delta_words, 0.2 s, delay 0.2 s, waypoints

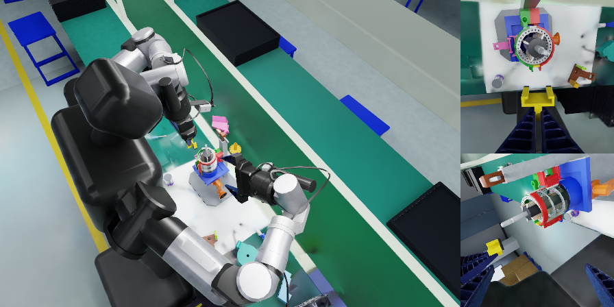R -16 891 490, -60 52 61, 14 81 -57, 103. L -143 858 586, 16 99 -6, 55 -14 -82, 8. Camera 1228, 0 84 53, 100 0 0

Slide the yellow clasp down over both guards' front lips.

R left 1 tipaway 0 close 1 L right 4 down 49 near 18 tipaway 6 ccw 2 tipleft 2 close 8
